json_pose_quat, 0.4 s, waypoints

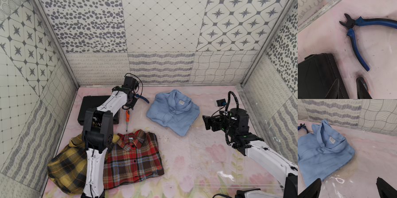R 376 -237 169, 84 22 -49, 26 -97 0, 91. L 541 211 82, 51 12 -85, -36 -87 -34, 29. Camera -112 77 893, 64 0 -77, -1 -100 -1
{"right": {"position": [0.376, -0.237, 0.169], "rotation": [0.064, -0.855, -0.113, -0.502], "gripper": 0.091}, "left": {"position": [0.541, 0.211, 0.082], "rotation": [0.125, -0.935, 0.225, -0.243], "gripper": 0.029}}

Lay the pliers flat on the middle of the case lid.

{"right": {"gripper": 0.092}, "left": {"position": [0.573, 0.195, 0.092], "rotation": [0.099, -0.955, 0.094, -0.262]}}
